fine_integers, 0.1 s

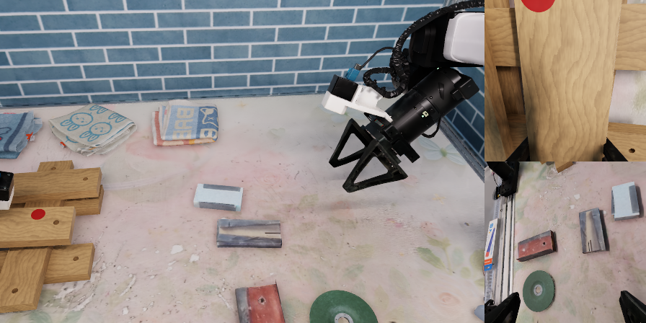R 309 -171 162, -23 71 -66, 93 -4 -37, 93. L 266 392 90, 12 -9 -99, -99 -11 -11, 58. Camera -124 1 561, 75 -4 -66, -3 -100 3
30877,-17052,16185,-18011,-14642,-3755,9256,26568,39170,9006,-23153,20862,-2297,5816

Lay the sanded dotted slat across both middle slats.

30875,-17052,16182,-18011,-14649,-3772,9376,24391,37529,8228,-23993,21791,-2135,1781
